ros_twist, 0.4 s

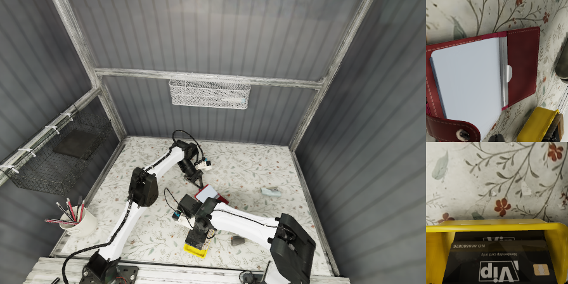R 152 -19 80, 5 17 -98, 96 -30 0, 85. L 369 -8 66, -43 -56 -71, -50 -50 70, 0. Camera -78 -69 843, 70 1 -71, 5 -100 3

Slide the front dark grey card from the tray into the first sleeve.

right_twist: {linear: {x: -0.001, y: 0.000, z: 0.006}, angular: {x: 0.00, y: 0.00, z: 0.00}}
right_gripper: {position: 0.082}
left_twist: {linear: {x: 0.000, y: 0.000, z: 0.000}, angular: {x: 0.00, y: 0.00, z: 0.00}}
left_gripper: {position: 0.000}
